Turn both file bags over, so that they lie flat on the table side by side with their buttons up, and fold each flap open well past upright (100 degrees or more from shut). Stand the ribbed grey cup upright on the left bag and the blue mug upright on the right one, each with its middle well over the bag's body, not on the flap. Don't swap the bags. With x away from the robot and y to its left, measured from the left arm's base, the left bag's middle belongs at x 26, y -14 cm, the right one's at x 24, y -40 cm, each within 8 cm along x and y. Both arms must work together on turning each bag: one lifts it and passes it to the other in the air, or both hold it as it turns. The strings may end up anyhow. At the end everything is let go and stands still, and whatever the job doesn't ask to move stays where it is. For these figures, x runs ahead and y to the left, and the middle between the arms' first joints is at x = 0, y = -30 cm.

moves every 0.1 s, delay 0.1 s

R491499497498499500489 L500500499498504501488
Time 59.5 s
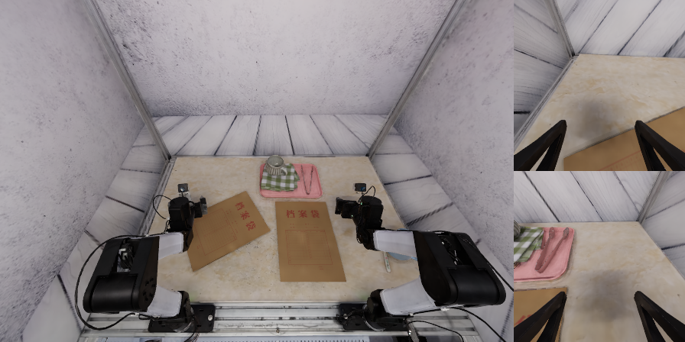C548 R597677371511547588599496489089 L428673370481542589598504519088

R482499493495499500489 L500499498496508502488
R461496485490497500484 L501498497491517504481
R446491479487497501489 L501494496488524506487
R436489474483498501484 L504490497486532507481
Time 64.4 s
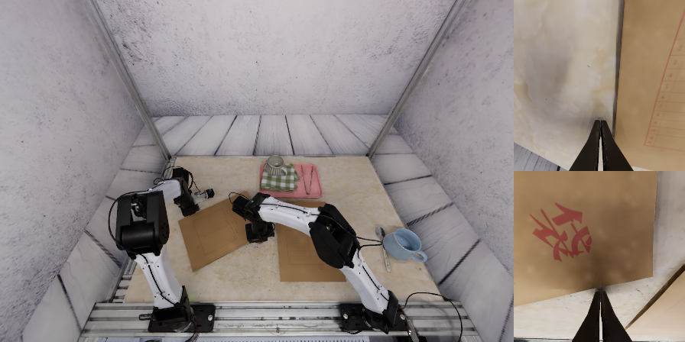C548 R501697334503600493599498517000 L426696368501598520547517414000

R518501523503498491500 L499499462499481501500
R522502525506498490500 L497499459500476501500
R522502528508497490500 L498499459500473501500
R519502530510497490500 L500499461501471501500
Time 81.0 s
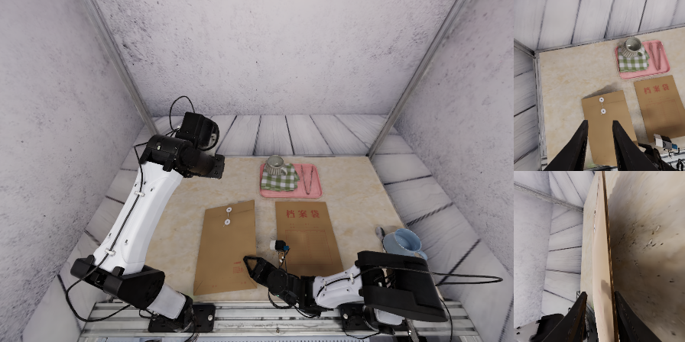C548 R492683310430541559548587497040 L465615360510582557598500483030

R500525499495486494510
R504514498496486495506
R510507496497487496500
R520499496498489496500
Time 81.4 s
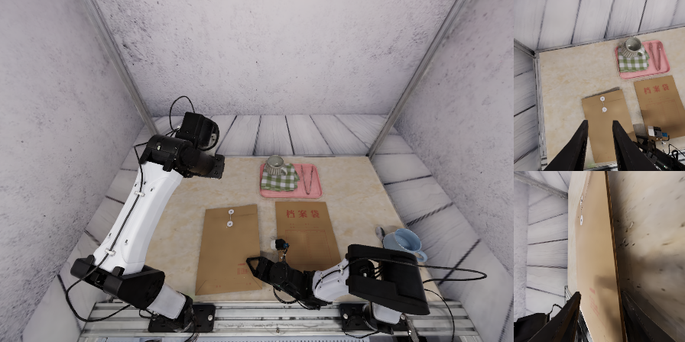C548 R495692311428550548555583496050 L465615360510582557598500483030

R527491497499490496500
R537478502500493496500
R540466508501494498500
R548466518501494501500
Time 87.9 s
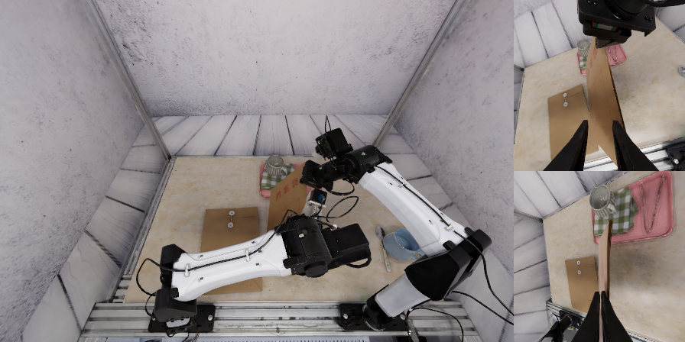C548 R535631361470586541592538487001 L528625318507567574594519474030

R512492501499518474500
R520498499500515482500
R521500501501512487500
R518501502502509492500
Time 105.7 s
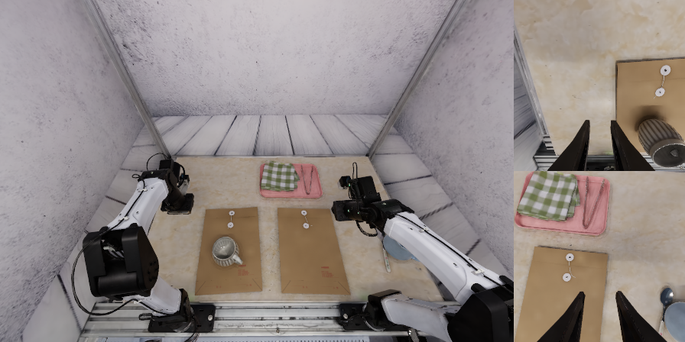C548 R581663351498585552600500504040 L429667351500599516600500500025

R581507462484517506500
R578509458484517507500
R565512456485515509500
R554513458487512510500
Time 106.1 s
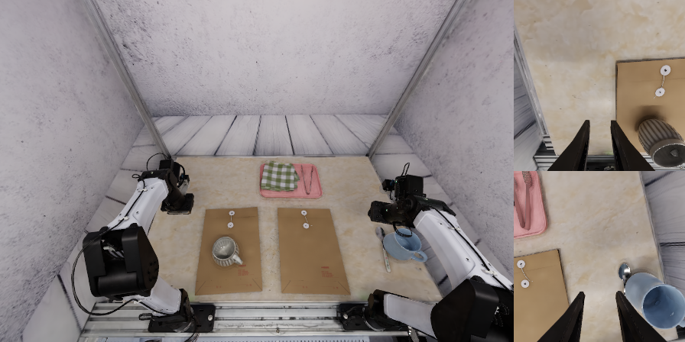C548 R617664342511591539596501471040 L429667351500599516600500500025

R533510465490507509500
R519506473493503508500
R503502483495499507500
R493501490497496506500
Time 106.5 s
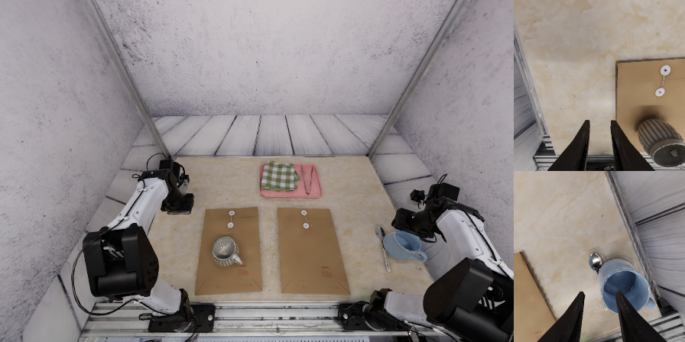C548 R630667335512594531592502460040 L429667351500599516600500500025

R489500493498496506500
R489501493498496505500
R489501492498497505500
R489501492498497505500
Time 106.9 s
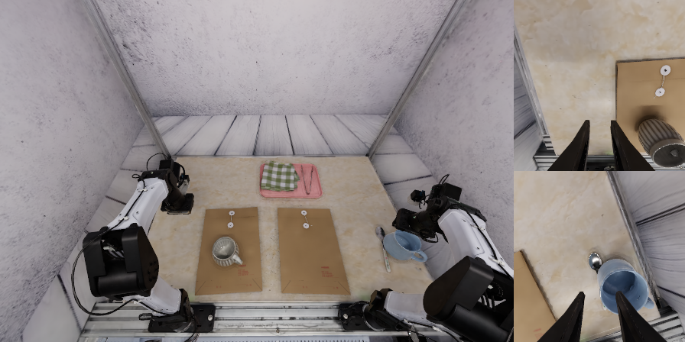C548 R630667335511594531592503461040 L429667351500599516600500500025

R491500493498498505500
R493500495498499503500
R496499497
R499498499
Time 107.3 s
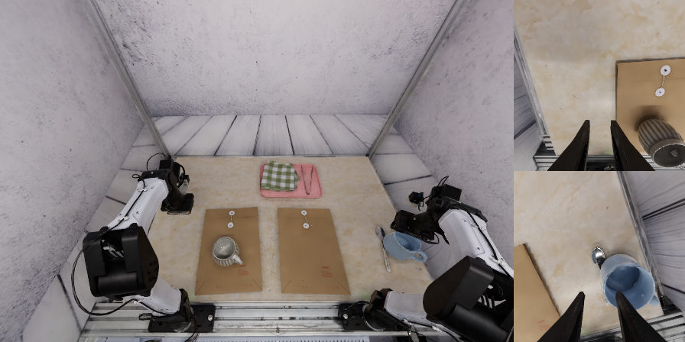C548 R628667333506596529593506463040 L429667351500599516600500500025

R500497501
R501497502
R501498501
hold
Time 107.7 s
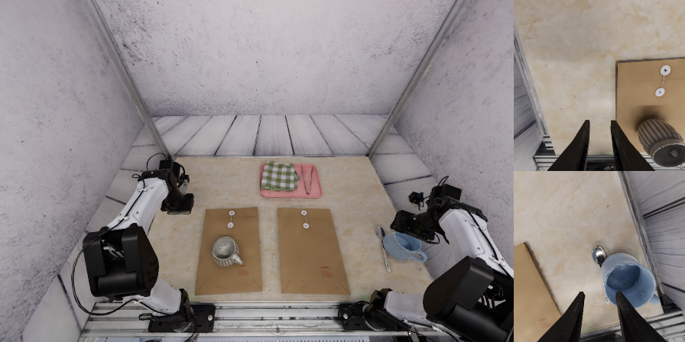C548 R627667333506596529593506463040 L429667351500599516600500500025

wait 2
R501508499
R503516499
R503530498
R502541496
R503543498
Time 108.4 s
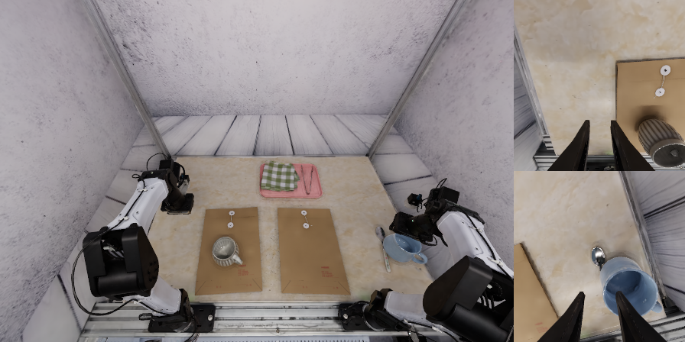C548 R627673332506596529593506463040 L429667351500599516600500500025

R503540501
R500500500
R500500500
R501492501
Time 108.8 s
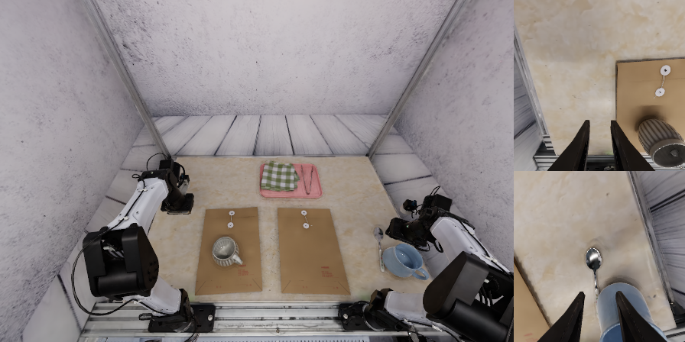C548 R628676331506595529593505463040 L429667351500599516600500500025

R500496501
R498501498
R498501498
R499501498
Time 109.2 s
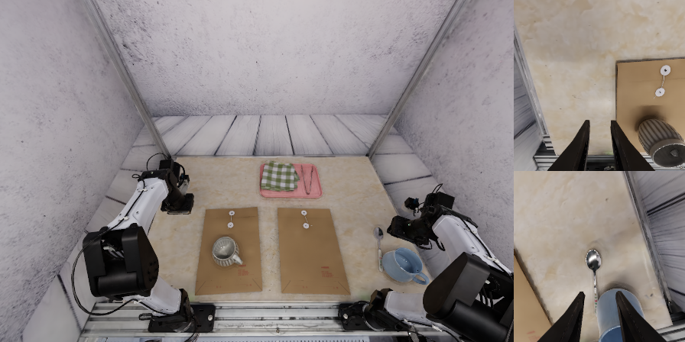C548 R628675332507595530593505463040 L429667351500599516600500500025

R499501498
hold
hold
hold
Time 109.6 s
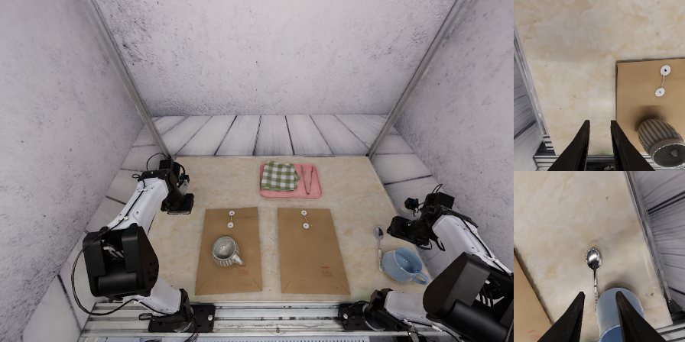C548 R628675332506595529593505463040 L429667351500599516600500500025

R499496499
R499491498
R497483493
R495477488
R489480477
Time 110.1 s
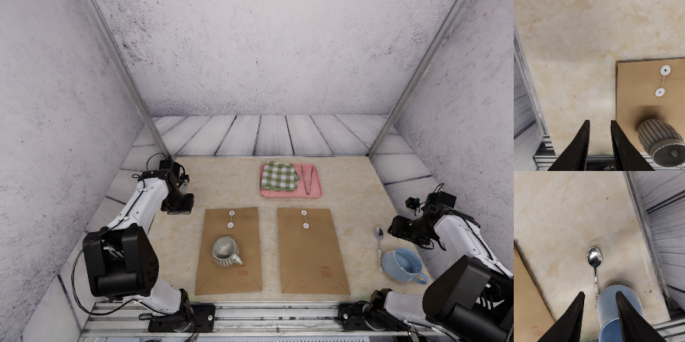C548 R627671330507595530593505463040 L429667351500599516600500500025

R484486467
R480494460
R477503456496499504500
R479508463495499505500
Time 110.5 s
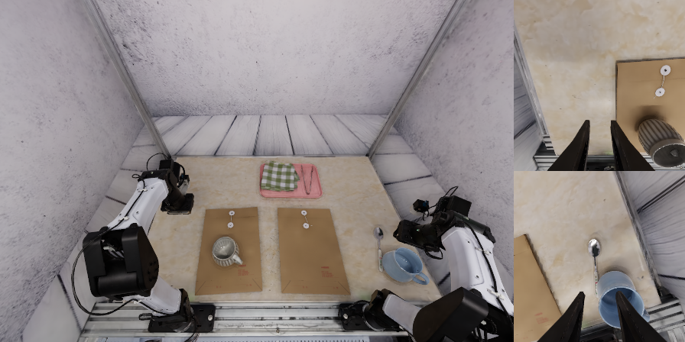C548 R624665322510594533592504462040 L429667351500599516600500500025

R482509471495498505500
R487509483496498504500
R491509490497499504500
R494509495497499503500
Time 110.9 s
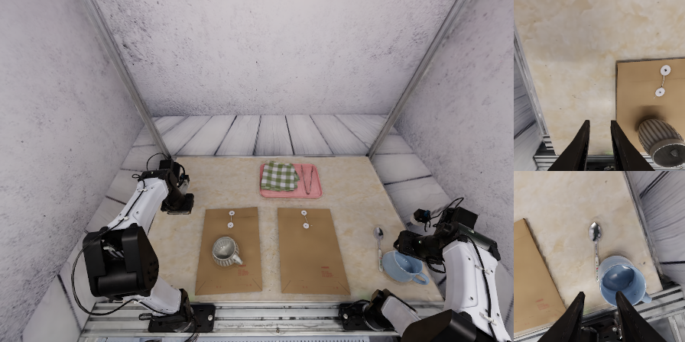C548 R621664314508595531593504463040 L429667351500599516600500500025

R496508496498500503500
R497508497498500502500
R497508497498500502500
R498507497
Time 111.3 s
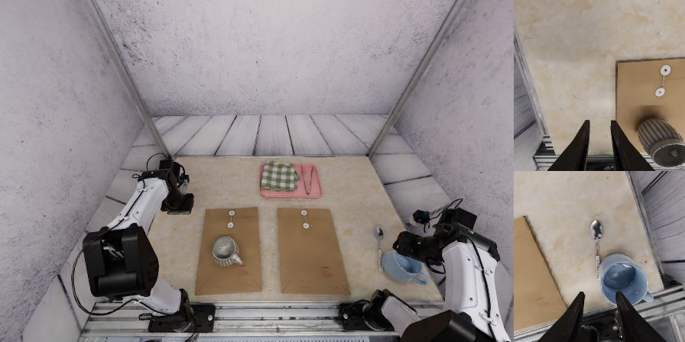C548 R620666314507595530593505463040 L429667351500599516600500500025

R499504499
hold
hold
hold
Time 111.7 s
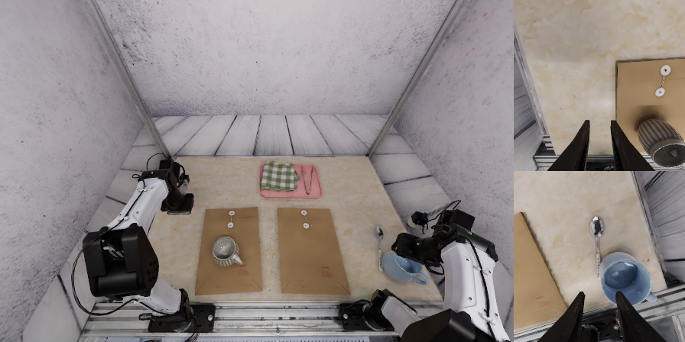C548 R619666313506595529593505463040 L429667351500599516600500500025

R501508501
R501515501
R501526502
R503531504502500500500
R505532505
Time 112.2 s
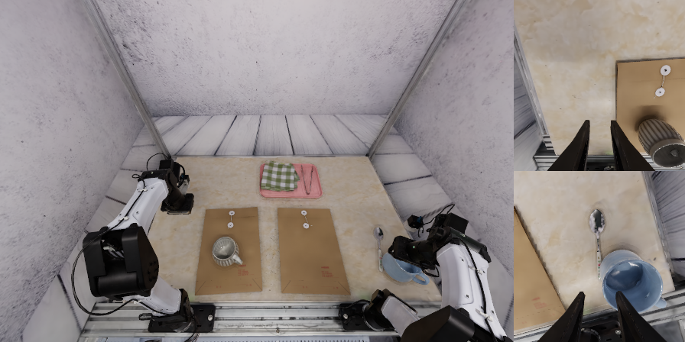C548 R618673312504596527593507463040 L429667351500599516600500500025

R507530507503500498500
R508520509504499496500
R508513509504499496500
R507504508504499496500
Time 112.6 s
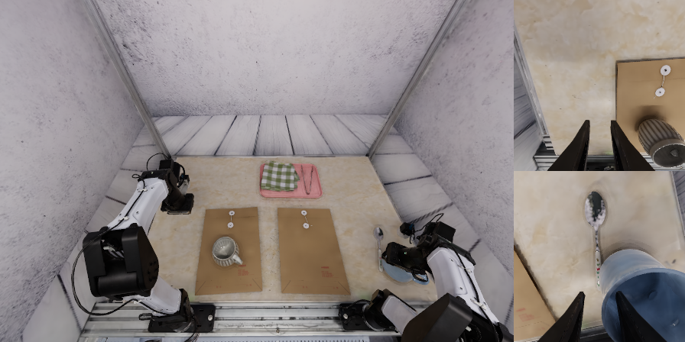C548 R618684312503596527593507463040 L429667351500599516600500500025

R505501506503500498500
R504499505
R503499504
R502499503
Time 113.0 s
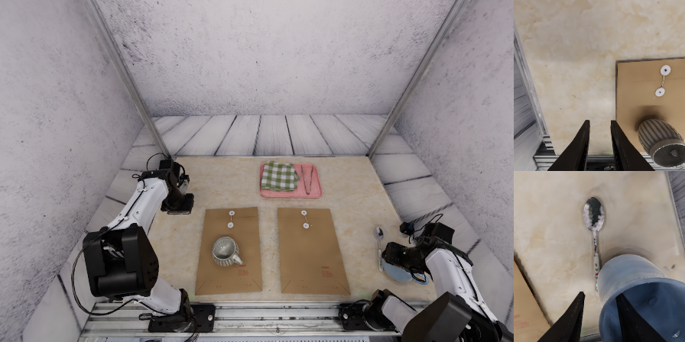C548 R619684313505596529593507463040 L429667351500599516600500500025

R502499502
R501499502
hold
R501499501500500499461
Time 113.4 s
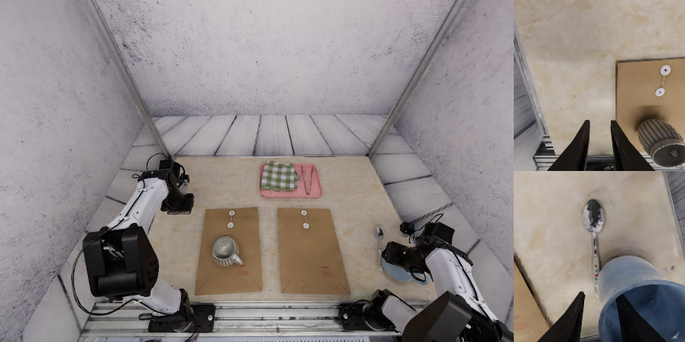C548 R619684313505595530593507463040 L429667351500599516600500500025

R501499500500500499461
R500499500500500500482
R499500499500500500492
R499495500500500500492
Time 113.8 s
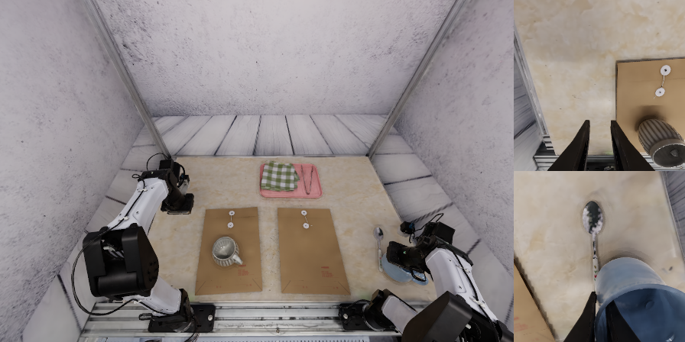C548 R620684314506595530593506463010 L429667351500599516600500500025

R499491500500500500492
R499481500
R499470501
R497459509501499499492
R495452517503498497492
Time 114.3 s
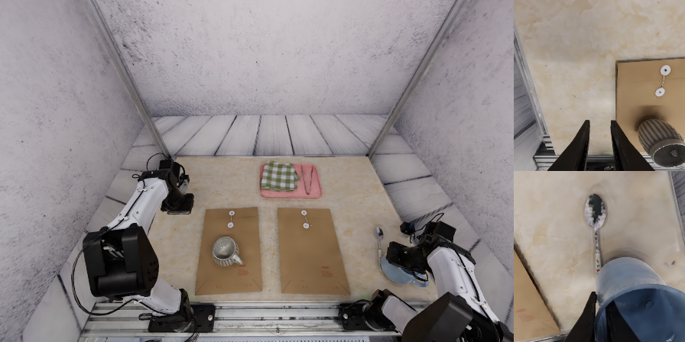C548 R618681312502596527593508463010 L429667351500599516600500500025

R481457525503496496492
R469465529502495497492
R453476532501494498492
R445481535502495498492
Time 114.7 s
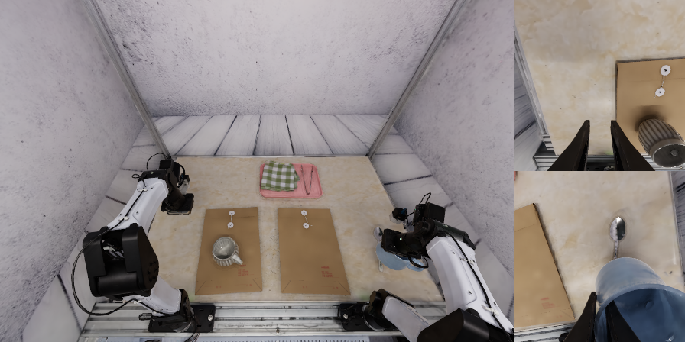C548 R609671320499596528596508475010 L429667351500599516600500500025

R439487533502497497492
R437489530503499497492
R436489524506500496492
R434489521508501497492
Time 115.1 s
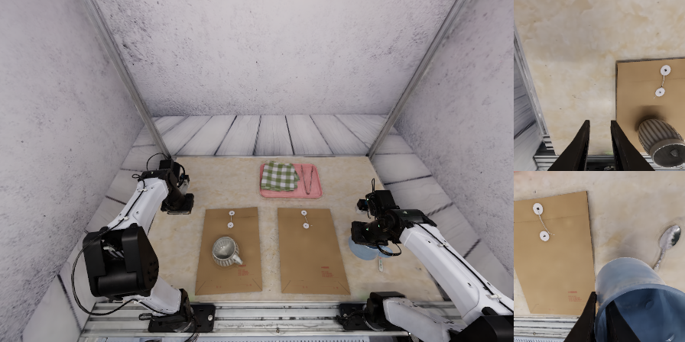C548 R581671326494597522599508493010 L429667351500599516600500500025

R433490513509501497492
R431492507509501498492
R433494500509501499492
R435496495509501500492
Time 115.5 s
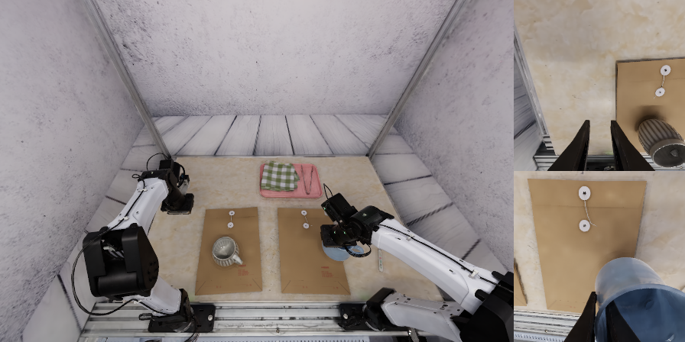C548 R556673323494598521600505505010 L429667351500599516600500500025

R448497496509503500492
R457498498509504501492
R474497506509505501492
R485495511509506501492
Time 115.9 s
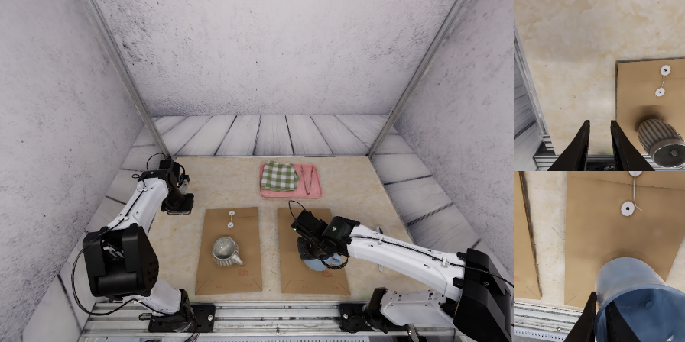C548 R541677315493598521599505510010 L429667351500599516600500500025

R493492515509506501492
R497490514509504500492
R498490513508503500492
R499490512508502499492
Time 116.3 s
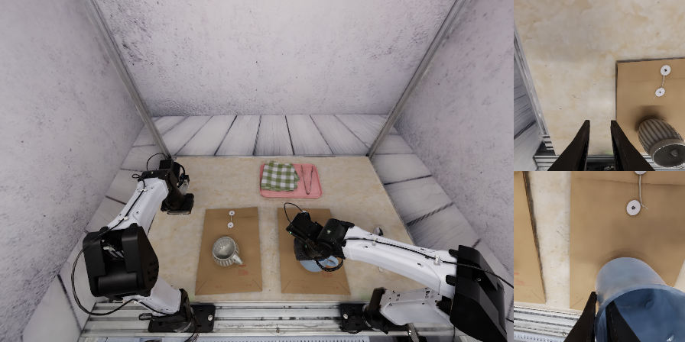C548 R540677316492597522600506507010 L429667351500599516600500500025

R500490512507502499492
R500490511507502499492
R499491510506502499492
R498492508505501500492
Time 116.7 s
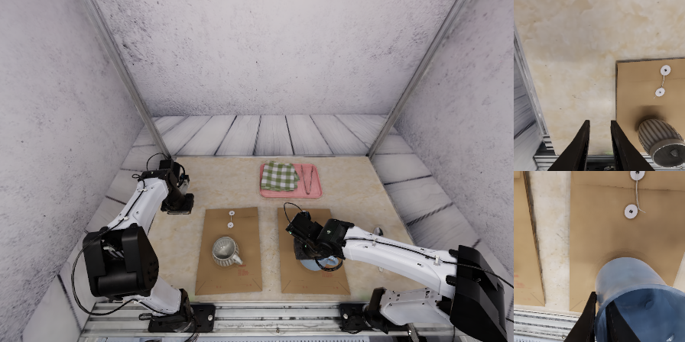C548 R540677318494596526600505506010 L429667351500599516600500500025

R499494506504501500492
R500497503
hold
hold
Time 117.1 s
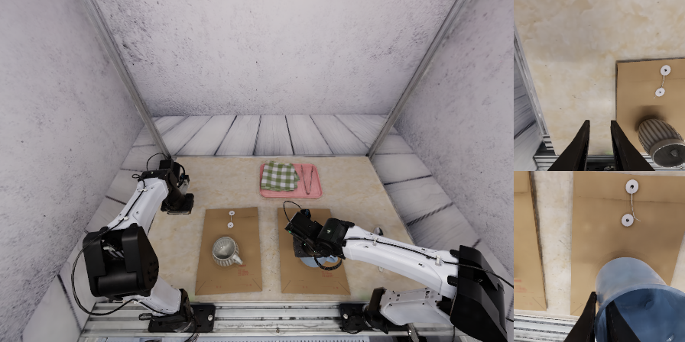C548 R540675319494595529600504505010 L429667351500599516600500500025

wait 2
R499504500
R500509500
R500514500
R501520498
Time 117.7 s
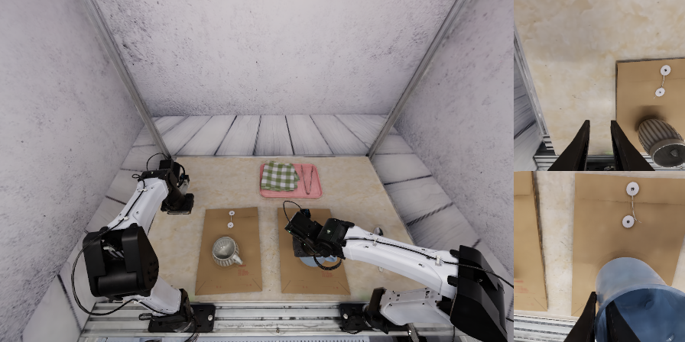C548 R539675320493595530600505505010 L429667351500599516600500500025

R504521496
R504519496
R503515497
R503513497
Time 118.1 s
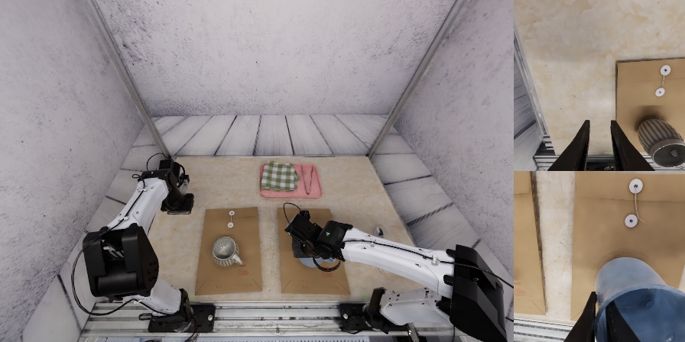C548 R539678320492595531600506506010 L429667351500599516600500500025

R504512496498500498492
R505512495497500498492
R506512495497500497532
R506512495497500497532
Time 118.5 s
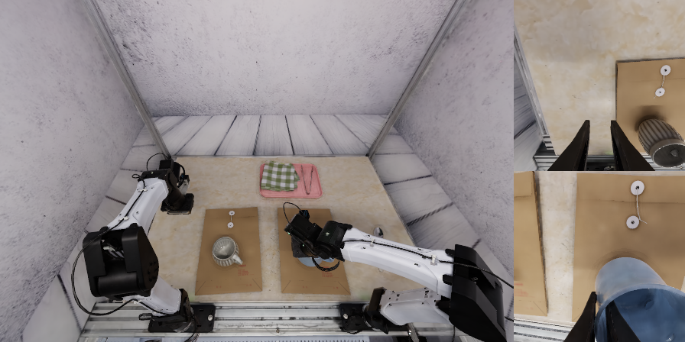C548 R538678320492595531600507505013 L429667351500599516600500500025

R505511495497500498524
R505511494496499498500
R504503495497499498500 L505501501
R501495497 L510502501
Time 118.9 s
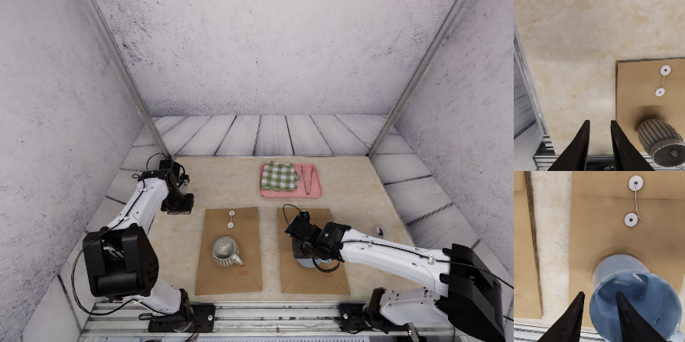C548 R539680320494595531600505505040 L429667351500599516600500500025

R500481497 L522506503
R500470499 L532508504499499501500
R501461508497500501492 L544511507
R506459515496501501492 L548514509499496501500
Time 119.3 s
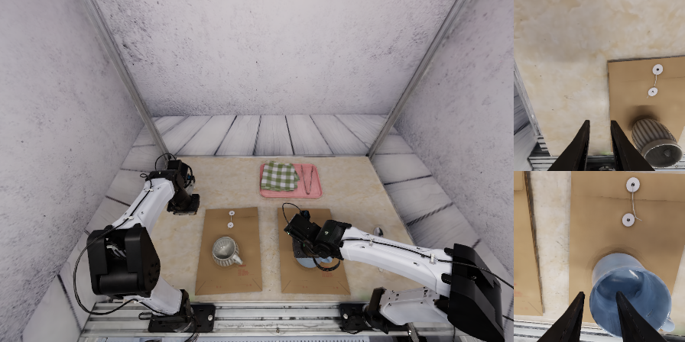C548 R539675321494595530600504505037 L438668351501599515600499498025

R515470531492502499488 L549518510498494501500
R521483542488501497492 L549519511498493501500
R524503551485500495495 L545518512500493502500
R523514553484498496500 L542515515502493502500
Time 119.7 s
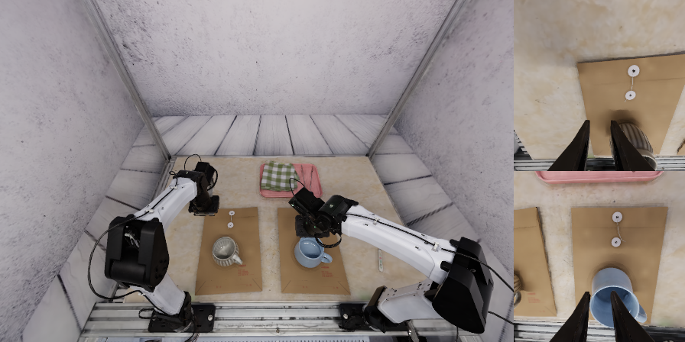C548 R544668337498597525600503496025 L455675352501599510600499499025

R518525546487496498500 L535517515503493501500
R513531540490496500500 L529521514503494501500
R507535527494495502500 L521523511502495501500
R501534524497495503500 L515523510502496501500
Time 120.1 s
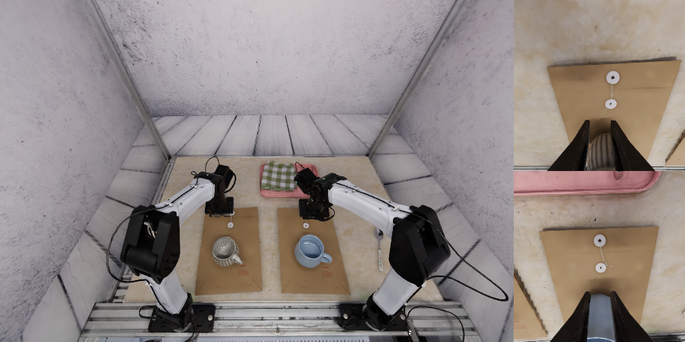C548 R551678350504599513600497494025 L465679354500599511600499502025

R496525518500495504500 L509520507502497502500
R496520513500496504500 L506518504501498502500
R497512507500497503500 L503513503
R498506503499498503500 L502509503
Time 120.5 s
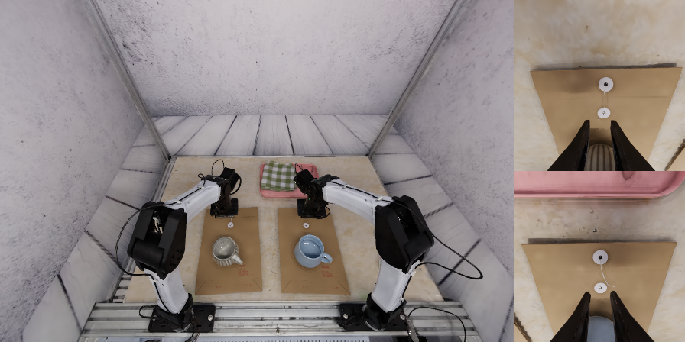C548 R551686356503599513600498496025 L468684355501599512600499505025

R498503500499498503500 L501507503
R498502498498498502500 L500507502
R499502497498498502500 L500507501
R499501497498499502500 L500507501
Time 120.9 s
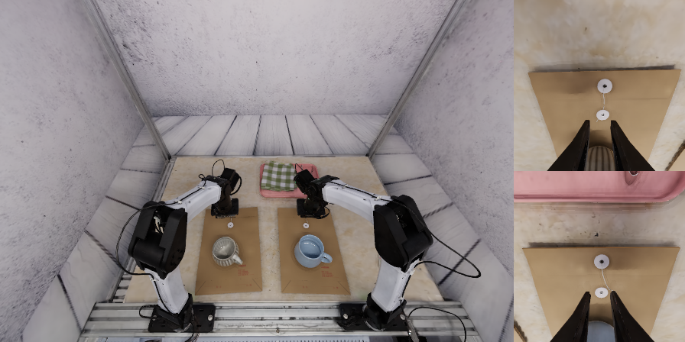C548 R551687357501599514600499497025 L468684356501599513600499505025

R499501497 L500506501
R500501498 L500504501
R500501498
R500501498
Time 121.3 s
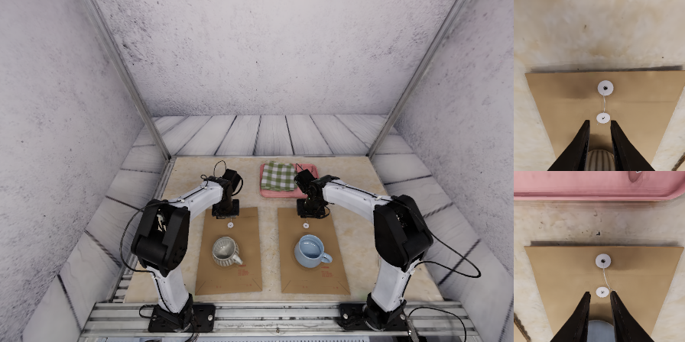C548 R550687356500599513600500498025 L468686356499599512600501505025

hold
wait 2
R502505499 L502504500
R503509499 L503508499
R506517500 L505516499
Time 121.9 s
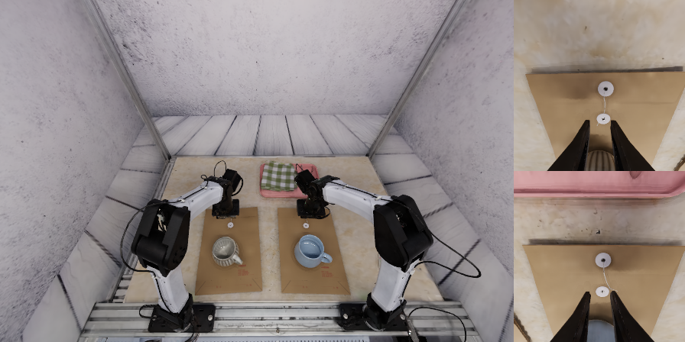C548 R551688355500599512600500498025 L468686356499599513600501505025

R507522503 L506522498
R505522505 L505523499
R502519506 L504520501
R498513507503499501500 L502514503
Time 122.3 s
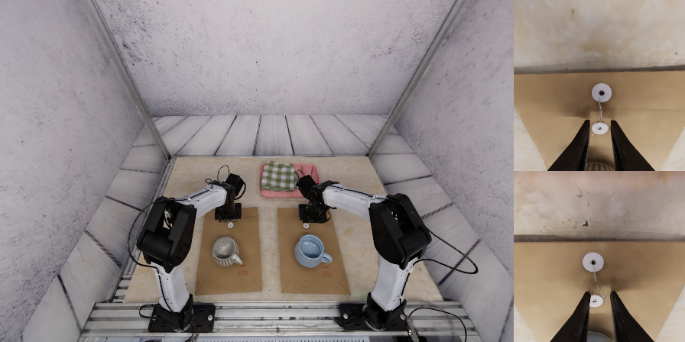C548 R554694354501600510600499497025 L470693355498599511600501505025

R497509508503499501500 L501510503
R497506507503499501500 L500506502
R497506507503500501500 L500505502
R497506507503500501500 L500504502
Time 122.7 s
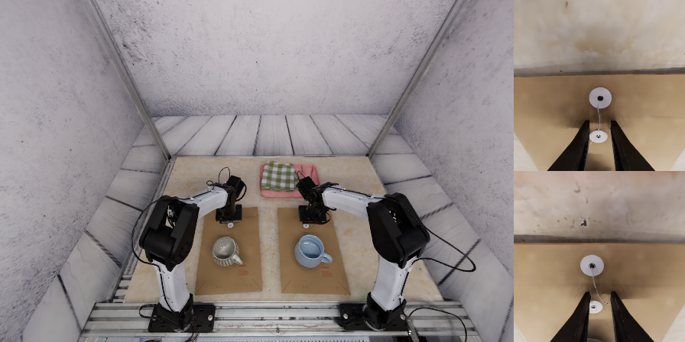C548 R554696354501600510600499498025 L470695355498599512600501505025

R497506507503500501500 L500504502
R497506507503500501500 L500504501
R497506507503500501500 L500504501
R498506507503500501476 L500504501501500500476
R497506507503500501476 L500504501501500500476
R501506506502500500490 L501505500500500499490
R501506504 L504504499
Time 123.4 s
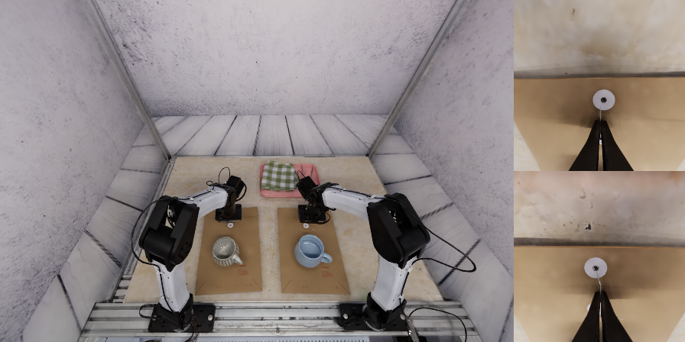C548 R553696355499599511600501498000 L469695356496599513600503505000

R500500503 L504498498500500497500
R500494503503500499500 L504493498501500497500
R499484505505500499500 L503482500504500498500
R498473508508500499500 L503472503506500498500
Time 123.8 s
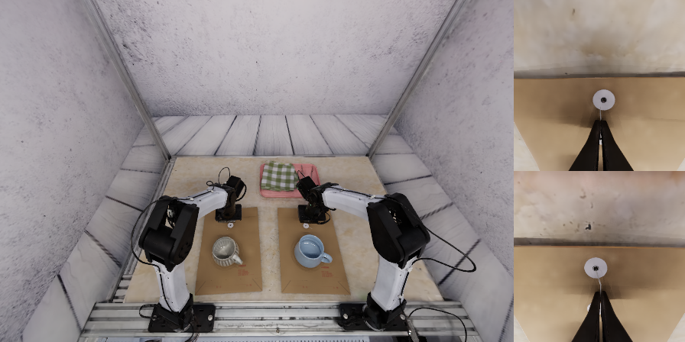C548 R553696355499599511600501499000 L469695356496599514600503506000

R499465514510500499500 L503464510508501498500
R500457522513501499500 L503457516510501498500
R498454530514501500500 L501457524511500499500
R497453536514500501500 L499459530511500500500
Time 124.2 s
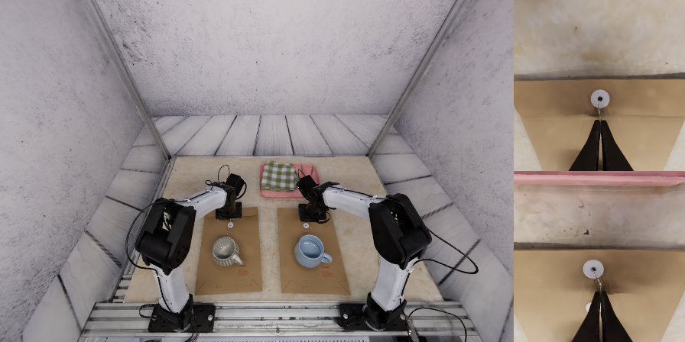C548 R554694357501599515600499498000 L470691358498598519600501506000

R497459540513500501500 L497466534509500501500
R499467540511500501500 L496473535508501501500
R503482538509500500500 L494487535506501501500
R504494536507500499500 L494498533505501502500
